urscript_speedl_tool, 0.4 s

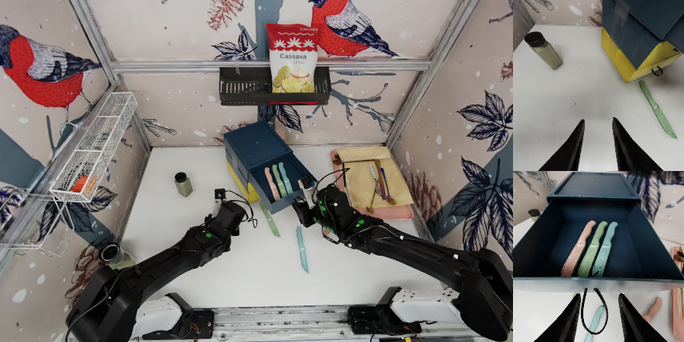R 149 703 451, -41 54 73, 87 -1 49, 52. L -105 758 426, -7 65 75, 100 1 8, 36. Camera 883, 0 77 64, 100 -1 0

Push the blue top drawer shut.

speedl(in_tool([0.062, 0.001, 0.104, -0.02, 0.00, 0.00]), a=5) # right
rq_move(116) # right
speedl(in_tool([0.000, 0.000, 0.000, 0.00, 0.00, 0.00]), a=5) # left
rq_move(158) # left
